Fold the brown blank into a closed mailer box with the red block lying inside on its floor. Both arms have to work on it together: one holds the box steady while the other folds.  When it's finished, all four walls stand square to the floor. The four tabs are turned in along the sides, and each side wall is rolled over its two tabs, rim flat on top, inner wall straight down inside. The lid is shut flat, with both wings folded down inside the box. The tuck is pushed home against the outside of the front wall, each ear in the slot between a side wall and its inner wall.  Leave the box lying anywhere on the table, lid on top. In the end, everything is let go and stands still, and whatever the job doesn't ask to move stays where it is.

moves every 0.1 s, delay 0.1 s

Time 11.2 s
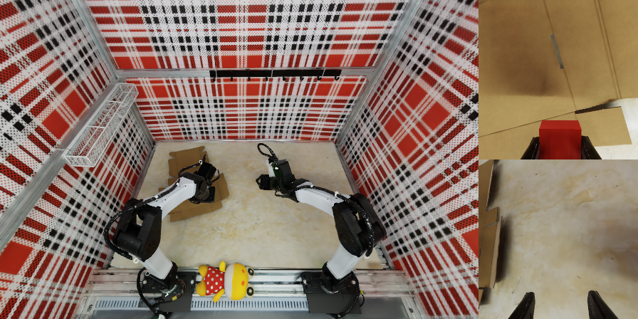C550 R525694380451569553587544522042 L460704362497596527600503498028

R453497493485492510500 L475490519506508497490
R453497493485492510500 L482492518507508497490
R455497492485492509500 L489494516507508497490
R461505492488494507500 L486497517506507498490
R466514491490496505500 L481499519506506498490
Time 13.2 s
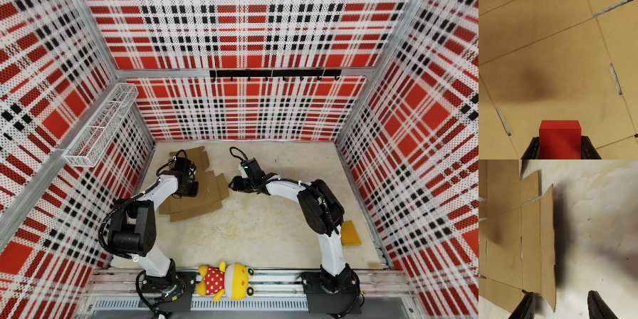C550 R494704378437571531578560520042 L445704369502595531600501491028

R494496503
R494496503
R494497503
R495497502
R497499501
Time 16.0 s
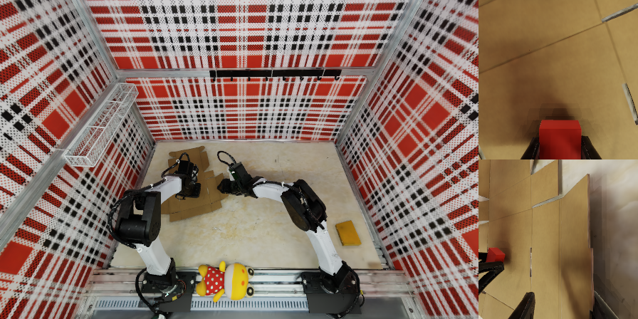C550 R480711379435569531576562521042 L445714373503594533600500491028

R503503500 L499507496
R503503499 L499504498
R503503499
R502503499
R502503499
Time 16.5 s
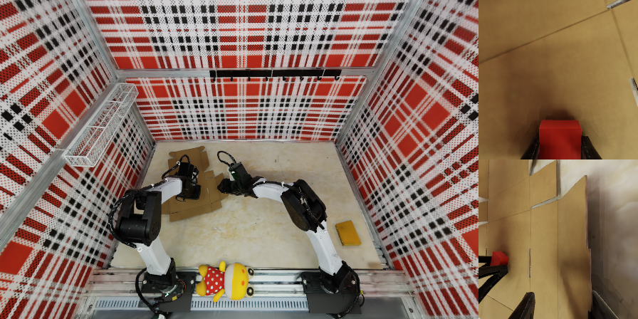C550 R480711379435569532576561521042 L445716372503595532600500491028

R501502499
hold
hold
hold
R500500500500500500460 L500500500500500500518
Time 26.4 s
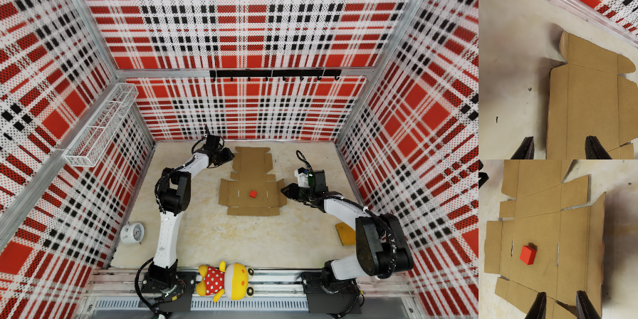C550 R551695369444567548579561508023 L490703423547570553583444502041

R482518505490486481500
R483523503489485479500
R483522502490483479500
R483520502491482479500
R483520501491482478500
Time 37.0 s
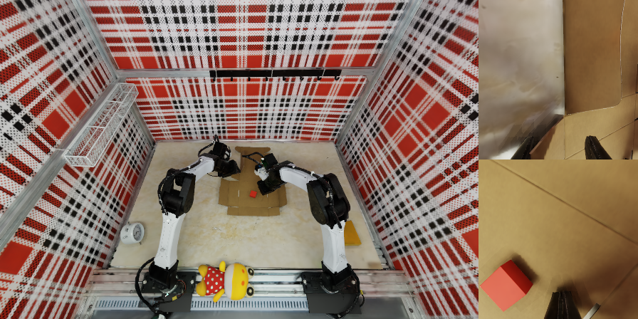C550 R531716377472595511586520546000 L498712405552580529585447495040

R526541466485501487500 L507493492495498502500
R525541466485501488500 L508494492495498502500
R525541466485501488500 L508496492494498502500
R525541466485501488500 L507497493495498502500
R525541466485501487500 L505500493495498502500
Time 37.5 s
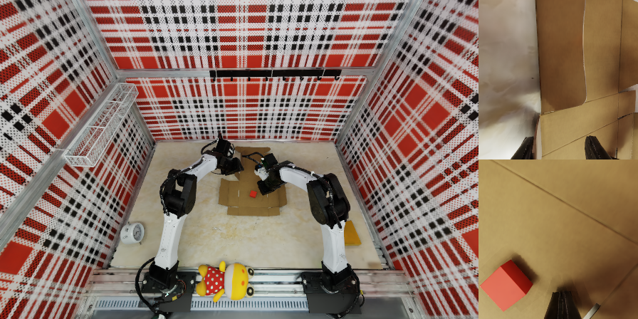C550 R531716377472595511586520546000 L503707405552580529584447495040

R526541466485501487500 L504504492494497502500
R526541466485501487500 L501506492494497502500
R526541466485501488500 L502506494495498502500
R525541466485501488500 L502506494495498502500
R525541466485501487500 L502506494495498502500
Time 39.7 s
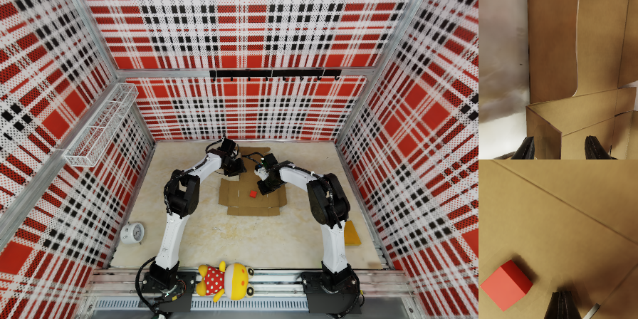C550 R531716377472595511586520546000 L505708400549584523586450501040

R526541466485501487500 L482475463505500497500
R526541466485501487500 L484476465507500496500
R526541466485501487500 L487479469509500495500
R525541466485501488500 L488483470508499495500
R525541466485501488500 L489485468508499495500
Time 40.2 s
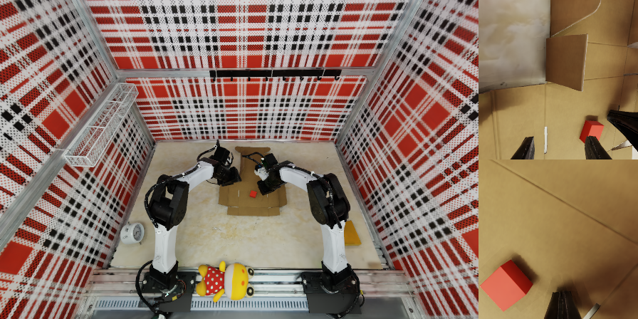C550 R531716377472595511586520546000 L498706382549585522586450502040

R525541466485501488500 L490484468508499495500
R526541466485501487500 L490484469508499495500
R526541466485501487500 L491485468508499495500
R526541466485501487500 L491487466507499495500
R525541466485501488500 L490489466507499496500
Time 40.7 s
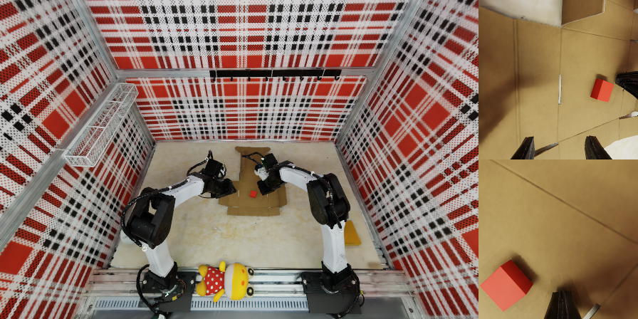C550 R531716377472595511586520546000 L492704366551582525585447501040

R525541466485501488500 L489490465506499496500
R525541466485501487500 L489490465506499496500
R526541466485501487500 L489492465506499496500
R526541466485501488500 L495500478505499497500
R525541466485501488500 L500508491504499498500
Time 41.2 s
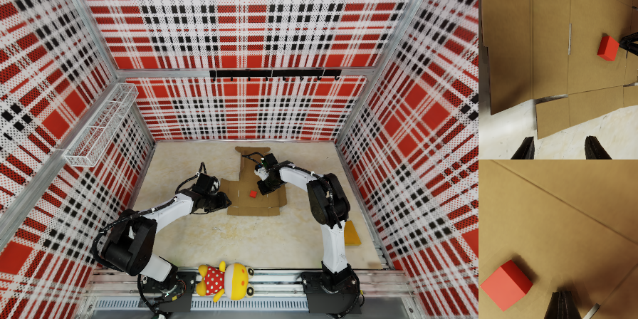C550 R531716377472595511586520546000 L488703350553580528584445500040

R525541466485501488500 L503515501504499498500
R526541466485501487500 L503520503503499498500
R526541466485501487500 L503524502
R526541466485501487500 L504523502503499499500
R525541466485501488500 L505517503504500498500
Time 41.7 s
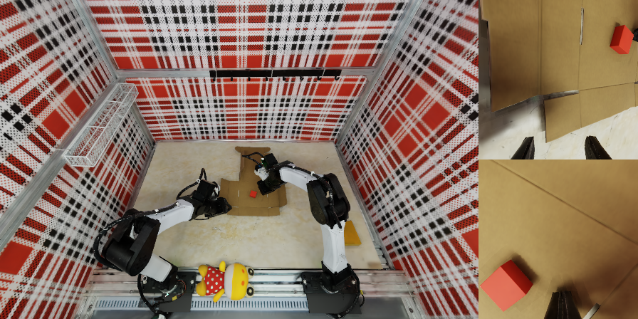C550 R531716377472595511586520546000 L489711350552580529584445501040

R525541466485501488500 L505513503504500498500
R526541466485501487500 L504511504504500498500
R526541466485501487500 L504511502503499499500
R526541466485501487500 L508509501
R525541466485501488500 L510508498
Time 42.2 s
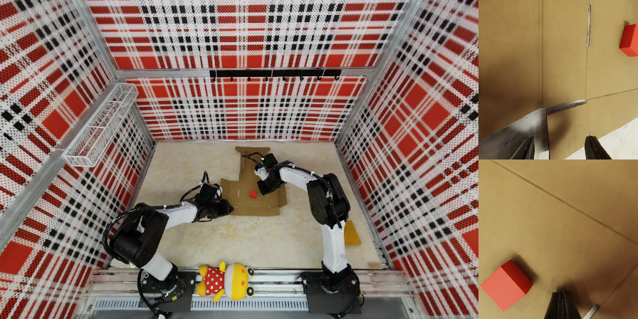C550 R531716377472595511586520546000 L491714351554578532583444499040

R525541466485501488500 L512508496
R525541466485501488500 L511508496
R526541466485501487500 L508501496
R526541466485501487500 L505495496
R526541466485501487500 L503491496
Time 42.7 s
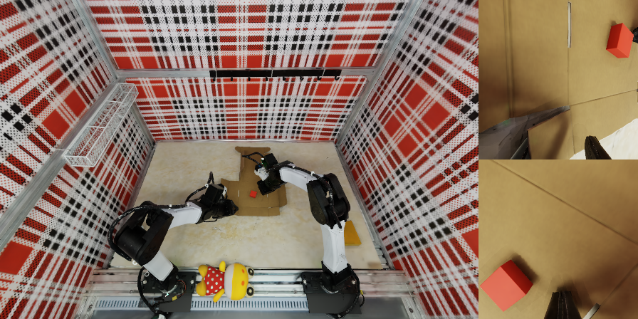C550 R531716377472595511586520546000 L496714351553578532583444499040

R525541466485501488500 L504486497
R525541466485501488500 L507483499
R525541466485501488500 L510479501
R526541466485501487500 L512479502
R526541466485501487500 L513480502
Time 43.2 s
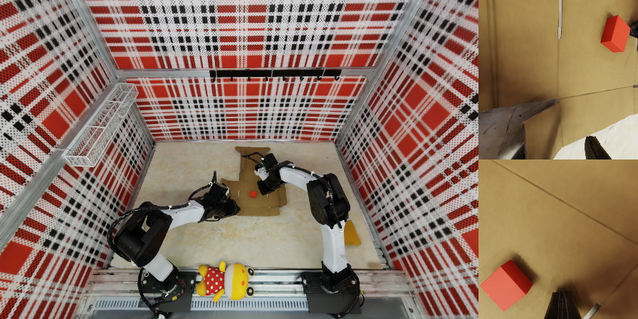C550 R531716377472595511586520546000 L499711350552580530584445500040

R526541466485501487500 L511483501
R525541466485501488500 L509486501
R525541466485501488500 L508487502
R525541466485501488500 L505489503
R526541466485501487500 L507489503502500498500
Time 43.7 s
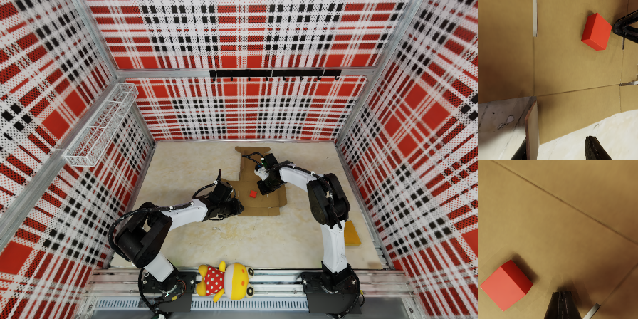C550 R531716377472595511586520546000 L503709349552580529584445500040

R526541466485501487500 L507491503502500498500
R526541466485501487500 L507492503502500498500
R525541466485501488500 L507493503
R525541466485501488500 L504495503
R525541466485501488500 L503496503
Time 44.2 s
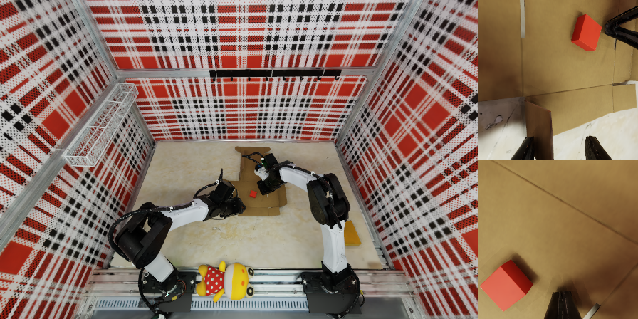C550 R531716377472595511586520546000 L505707349553579530583445499040

R526541466485501487500 L502496503
R526541466485501487500 L502497503
R526541466485501487500 L502497503
R525541466485501488500 L501497502
R525541466485501488500 L501497502
R525541466485501488500 L501497502
R526541466485501487500 L501497502
R526541466485501487500 L501497502
R526541466485501487500 L501498502
R526541466485501488500 L501498501
R525541466485501488500 L501498501
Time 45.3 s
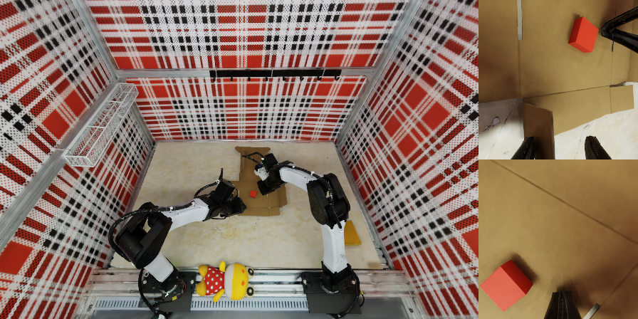C550 R531716377472595511586520546000 L505707350553579531583444499040

R525541466485501488500
R526541466485501487500
R526541466485501487500
R518531475489500491500 L497491499
R511521484493500495500 L494483498
R504511492497500499500 L491476497
R497501500501500503500 L489472495
R498497500 L489482495
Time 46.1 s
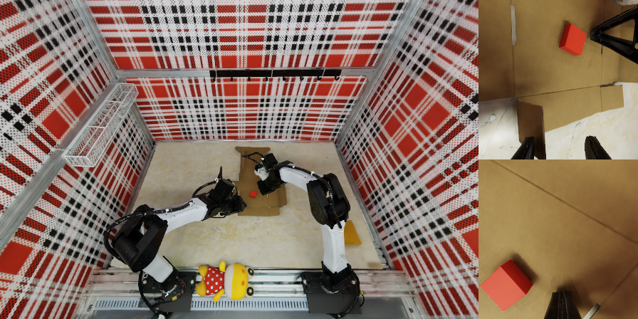C550 R531716377472595511586520546000 L505700350555577533582443498040

R499494500 L489494495498500502500
R499491500 L490503495497500503500
R498488500 L492504495497501503500
R498485500 L493503496498501502500
R498483500 L493502497
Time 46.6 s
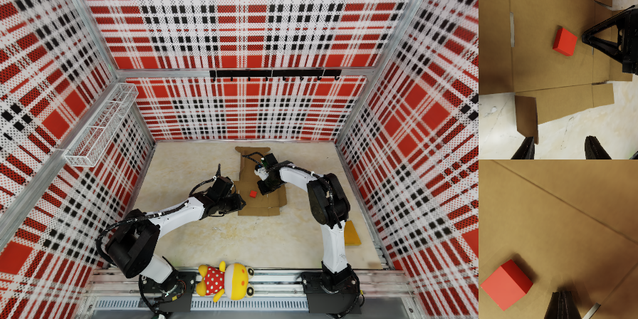C550 R531716377472595511586520546000 L504699349554578532583444499040

R498481500 L495501498
R499482500 L497500498
R499483500 L499500498
R498485500502500502500
R498485500502500502500
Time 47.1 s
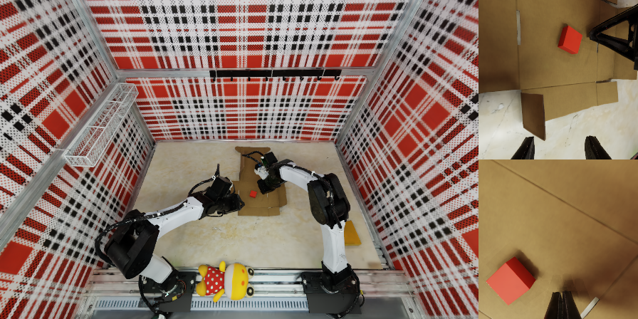C550 R531715377472596510586520546000 L503698349554578531583444498040

R498485501503500503500
R498485501503500503500
R498488501502500502500
R499494500
hold
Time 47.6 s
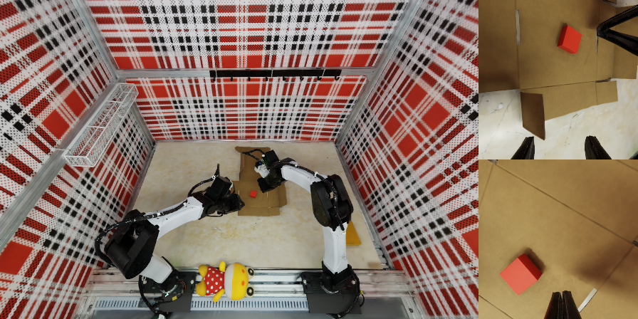C550 R531710378471595513586520547000 L503698349554578531583444498040

R500503499
R500503500
R500503500
R500503500
R500502500
R500502500
R500502500
R500503500
R500503500
R500503500
R500503500
R500503500
R500503500
R500503500
R500503499
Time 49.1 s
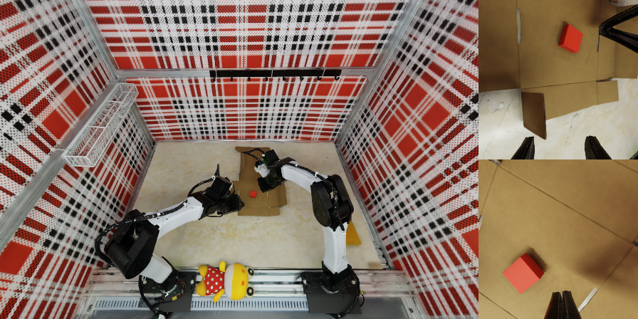C550 R531710378470595513586521547000 L503699349554579531583444498040

R501503499
R501502499
hold
hold
R505492494500500500540 L502500508502506503460
R510483489500500500540 L504501517503512506460
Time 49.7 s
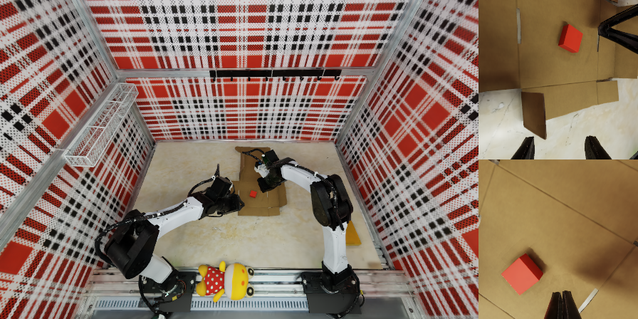C550 R531711377471595512586521547014 L503699349554579531583444498018

R515474484500500500526 L507502524505517508482
R518465481 L509504526505521510500
R520467477502505506500 L508508521504523512500
R522476473502512511500 L508509519504524512500
R524487469500517514500 L507509519504525513500
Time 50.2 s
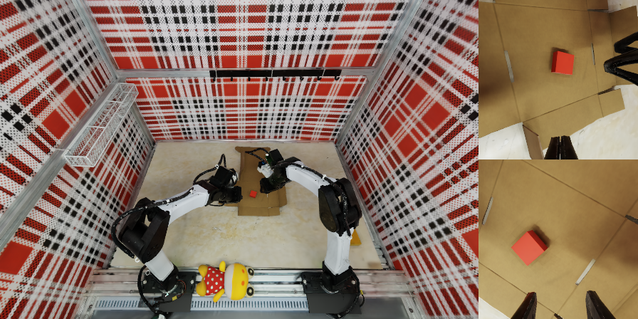C550 R536704369469594511587523543039 L506698361552581527585453476000

R519490474501520516500 L506510518503525513500
R515488480503521518500 L505511518503525513500
R513486482504522519500 L505511517502525513500
R507485492505516515500 L502512507500518510500
R505486494505515514500 L501512505500517509500
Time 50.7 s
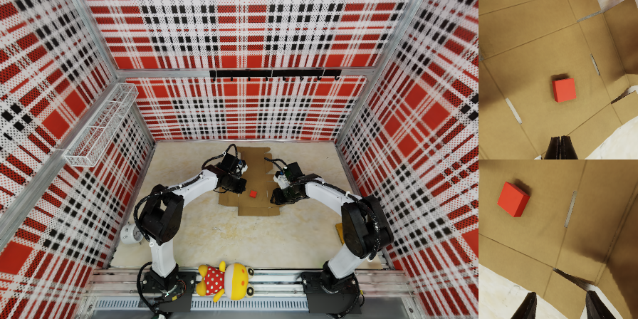C550 R546704356458589517590538519039 L509698372548585521581467451000

R504487495505514514500 L500512503499516509500
R508490489504514513500 L502511509500516509500
R506489494504510510500 L502510506499512507500
R503489498505509509500 L500511502498510507500
R503490499505508508500 L499511501498509506500
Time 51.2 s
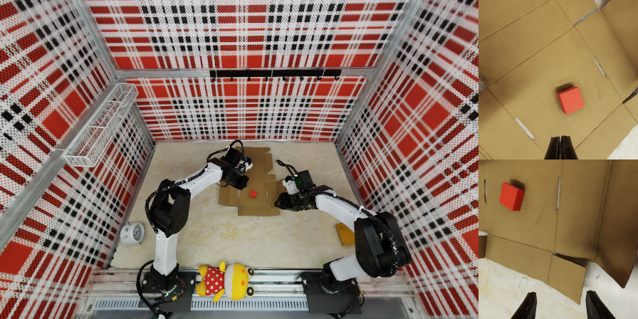C550 R548703352452584524587548506039 L510699375545588517574474438000

R505493496504508508500 L500511503498508506500
R505491496504507507500 L500511504498508506500
R504491497504507507500 L499511504498507506500
R504492497504506507500 L499511504498507506500
R504493497504506507500 L498511503498507506500
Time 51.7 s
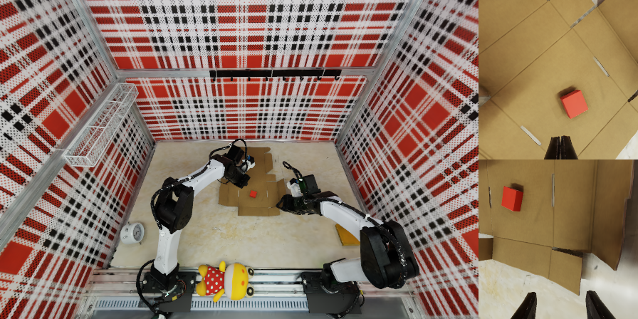C550 R550703350449582528585553499039 L511699378544589515570477432000

R503493499504505505500 L498511501497505506500
R501493501504503504500 L497511499497503505500
R500492503505502503500 L497511497497502504500
R500493503505501503500 L497511497497501504500
R500493503505501502500 L498511497497501504500
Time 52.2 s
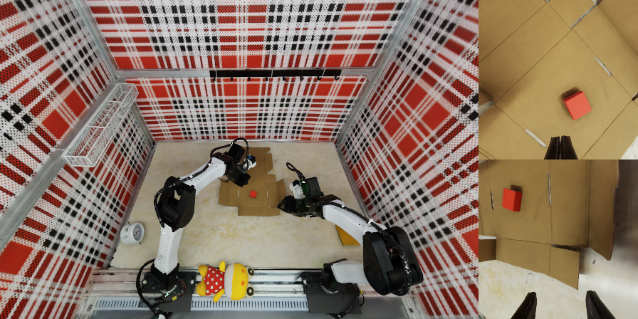C550 R551702349448580530583555496039 L511699379542590514568479430000

R500494502504501502500 L498511497497501503500
R500495502504500502500 L499510498497501503500
R500497502 L499506498
hold
hold
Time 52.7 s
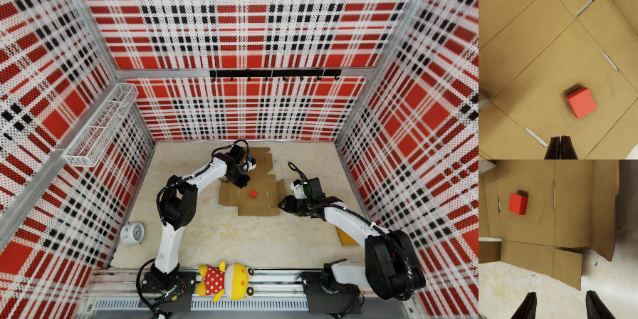C550 R551701349447578533582557498039 L510702378540591511568479430000

L501498500
L502498501
L502498501
hold
hold
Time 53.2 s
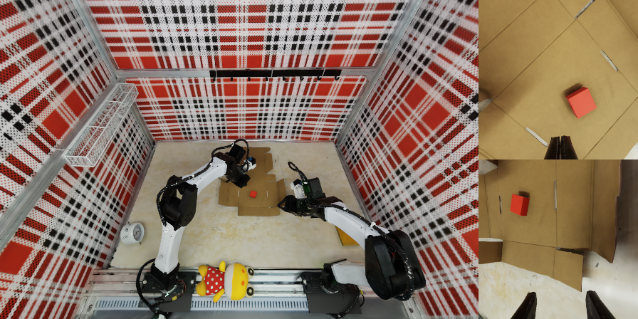C550 R550701350446578533582557498039 L510701378540591512568479429000

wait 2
L500515499500501500500
L500529500500502501500
L500542500500503502500
L500550499499504503500
R499507500 L500540500500503502500
R498514500499501500500 L501526502
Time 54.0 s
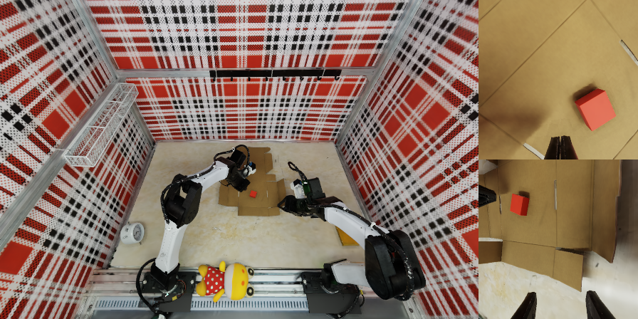C550 R550701349446578533582557498039 L509715378537593508567480428000

R497520500 L497518498501501501500
R496523502 L492518493498500504500
R496525504 L487523487495500507500
R495524505500502500500 L484527483493499509500
R494520505 L479533479491499511500
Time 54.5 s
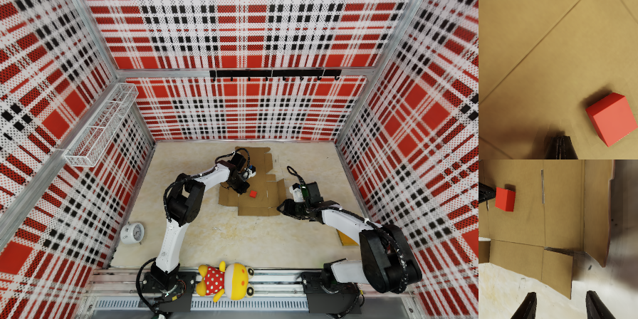C550 R550709348446578532582557498039 L509717378537592509566480428000

R494517506 L475539475489499513500
R495515507501503499500 L470545470486499516500
R496515506501503499500 L466550466484499518500
R493512505500503499500 L467550467485499517500
R489509504 L468549467485499517500
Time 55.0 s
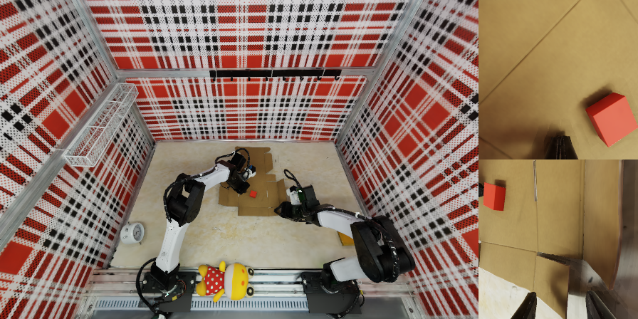C550 R547714349445577533581558499039 L509717378537592509566480428000

R486506504499502498500 L468549467485499517500
R486506504499503498500 L468549467485499517500
R490501504498504498500 L468549467485499517500
R494496505498504498500 L469549467485499517500
R495491505498504498500 L469549467485499517500
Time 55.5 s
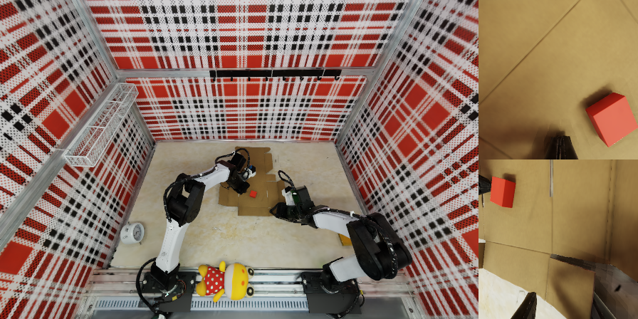C550 R543714348445577533581558499039 L509717378537592509566480428000

R494487506499503498500 L468549467485499517500
R491484507500503498500 L468549467485499517500
R489483507500503499500 L468549467485499517500
R488484507500503499500 L469549467485499517500
R489486506500503499500 L468549467485499517500
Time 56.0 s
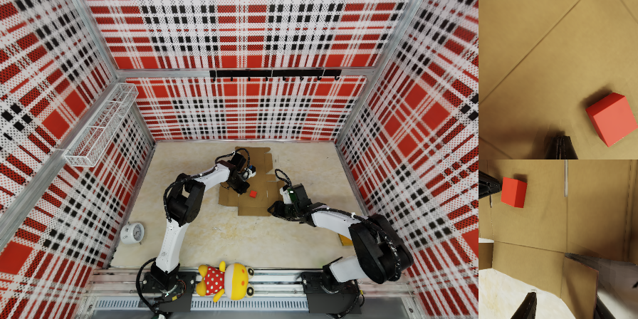C550 R539710348446578532582558499039 L509717378537592509566480428000

R492489506500503499500 L468549467485499517500
R492490506500503499500 L468549467485499517500
R492491507500503499500 L468549467485499517500
R490490507501503499500 L468549467485499517500
R492492508501503499500 L468549467485499517500
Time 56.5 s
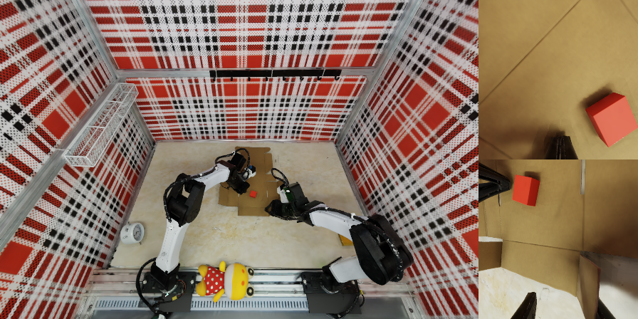C550 R536708348446578532582557498039 L509717378537592509566480428000

R494493508501503499500 L469549467485499517500
R495494508501503499500 L469549467485499517500
R494494508501503499500 L468549467485499517500
R494495508501503499500 L468549467485499517500
R495495508501503499500 L468549467485499517500
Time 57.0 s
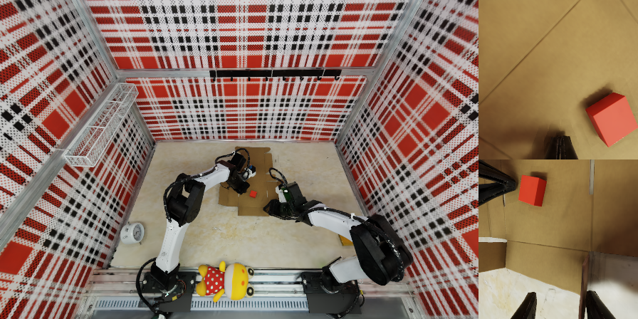C550 R535707348446578532582557498039 L509717378537592509566480428000

R496496508 L468549467485499517500
R497496508 L468549467485499517500
R497496508 L468549467485499517500
R497496508 L469549467485499517500
R497497507 L468549467485499517500
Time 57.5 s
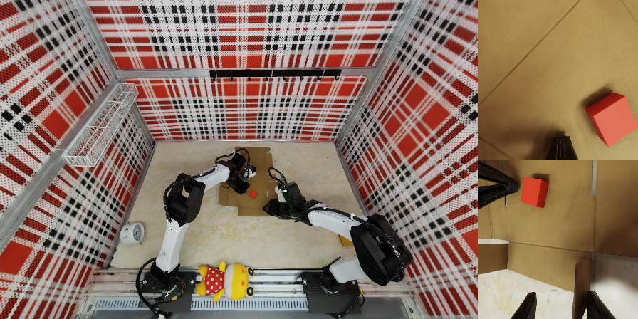C550 R534706349447578534582557498039 L509717378537592509566480428000

R499500503 L469549467485499517500
R501503500 L468549467485499517500
R501503499 L468549467485499517500
R501502499 L468549467485499517500
R501502499 L469549467485499517500
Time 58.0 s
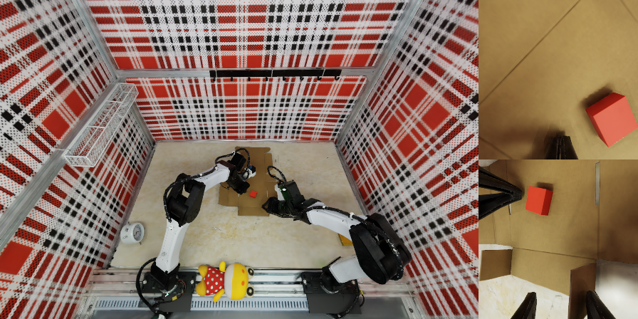C550 R534706350448578535582556496039 L509717378537592509566480428000

L469549467485499517500
L468549467485499517500
R506487497 L468549467485499517500
R512474495 L468549467485499517500
R514475510499499501500 L469549467485499517500
R514478527499497501500 L468549467485499517500
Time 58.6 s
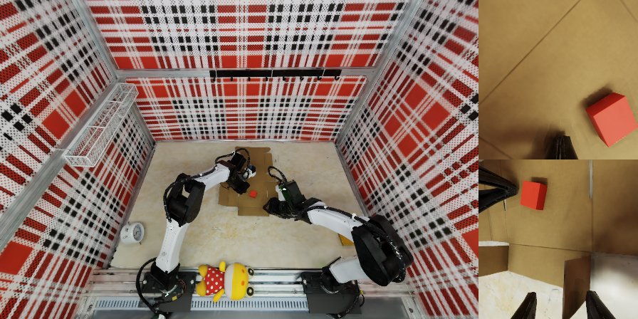C550 R536703350449579534583556495039 L509717378537592509566480428000

R511490531498496501500 L468549467485499517500
R509501530496494499500 L468549467485499517500
R509505527495492499500 L469549467485499517500
R508502527496492500500 L468549467485499517500
R508500530496493501500 L468549467485499517500
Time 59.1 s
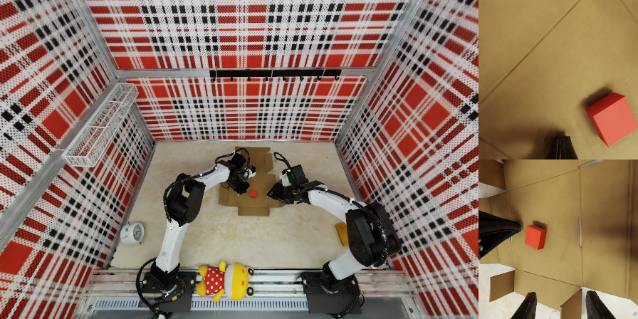C550 R541701367450581531584554493039 L509717378537592509566480428000

R508499530496493501500 L468549467485499517500
R507500526496493501500 L469549467485499517500
R509501527495493500500 L469549467485499517500
R510502527494493500500 L468549467485499517500
R508502525494493501500 L468549467485499517500
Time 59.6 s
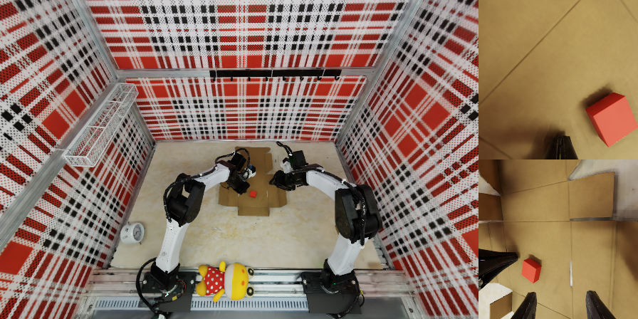C550 R545701382450582526584553495039 L509717378537592509566480428000

R510503525494494501500 L468549467485499517500
R510503525493494501500 L468549467485499517500
R509503523493494501500 L469549467485499517500
R510503524493494501500 L469549467485499517500
R510504523492494501500 L468549467485499517500
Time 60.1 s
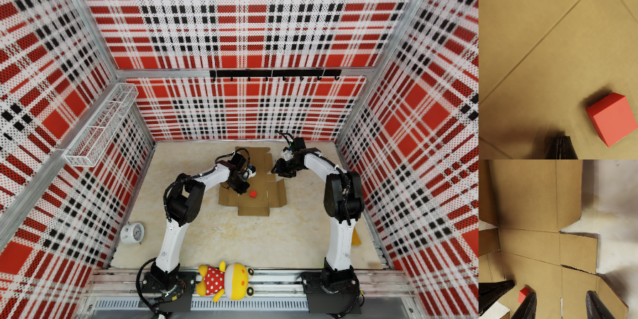C550 R549701398450584521585552496039 L509717378537592509566480428000

R509504520492494501500 L468549467485499517500
R505511506493495501500 L468549467485499517500
R501518491492496502500 L468549467485499517500
R498523485493497502500 L468549467485499517500
R496528488495497502500 L469549467485499517500
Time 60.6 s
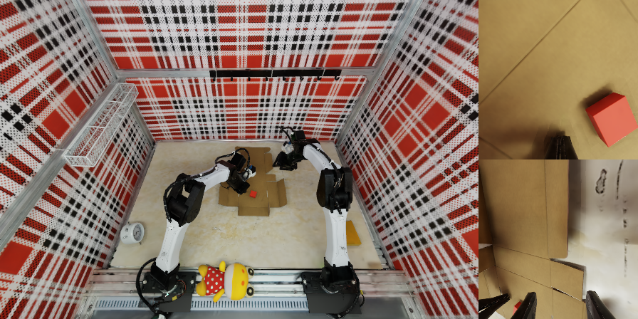C550 R551703406450585517586551497039 L509717378537592509566480428000

R496532490495498502500 L469549467485499517500
R496532493497498503500 L468549467485499517500
R495527495498498503500 L468549467485499517500
R494522496499498503500 L468549467485499517500
R492519497499498503500 L468549467485499517500
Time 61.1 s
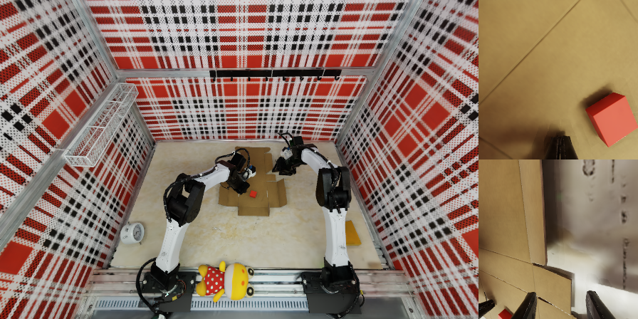C550 R551712404451586515586550495039 L509717378537592509566480428000

R491519496498498503500 L468549467485499517500
R487516494497498503500 L469549467485499517500
R484514492497499503500 L468549467485499517500
R482511492497499502500 L468549467485499517500
R480511491496499502500 L468549467485499517500
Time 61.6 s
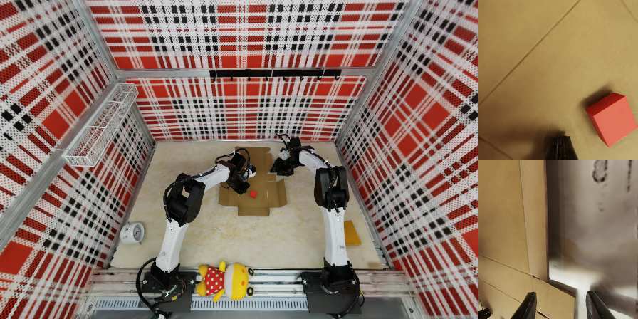C550 R548714406450585517586551498039 L509717378537592509566480428000

R485504491496499502500 L469549467485499517500
R489498491495500502500 L469549467485499517500
R490493492496500502500 L469549467485499517500
R490489493496500502500 L468549467485499517500
R488487495497500502500 L468549467485499517500
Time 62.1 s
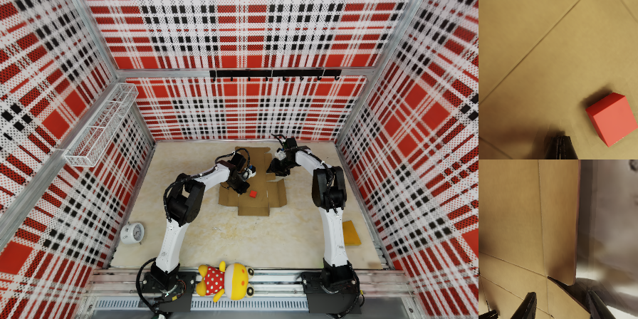C550 R544713405450585515586551497039 L509717378537592509566481428000

R486485495497499501500 L468549467485499517500
R485486495 L468549467485499517500
R485488494 L468549467485499517500
R488495494497500501500 L469549467485499517500
R491499493496501500500 L469549467485499517500
